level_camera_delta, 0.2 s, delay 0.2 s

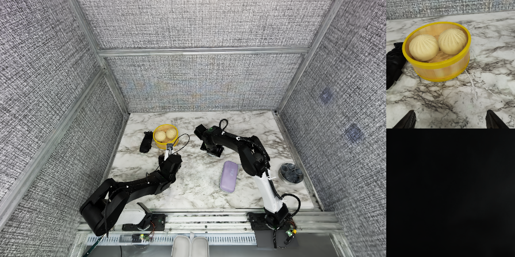R 103 866 528, 17 96 22, 87 -4 -48, 81. L -145 782 459, -12 42 90, 99 11 8, 69. Camera 885, -2 77 64, 100 2 0

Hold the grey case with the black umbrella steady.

R499497480506502502488 L540500469492498496489
